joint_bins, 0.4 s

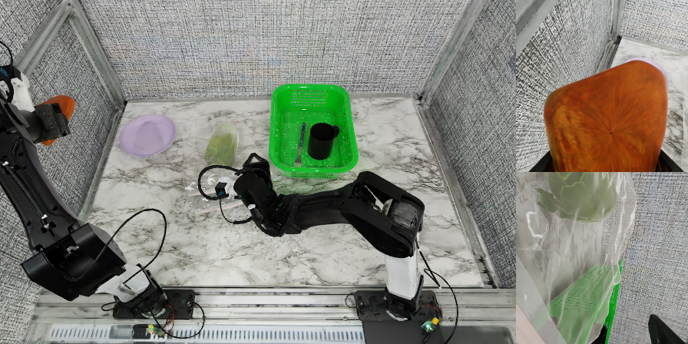R joints 60 112 60 25 48 -71, 347 50 125, 94 13 -30, 29 9 95, 68. L joints 40 82 102 -65 14 14, 300 502 359, 69 24 -68, 33 -94 0, 68. Camera -174 17 863, 56 3 -83, 1 -100 -3

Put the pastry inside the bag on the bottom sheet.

128 123 132 133 129 117 194 128 128 128 128 127 128 176
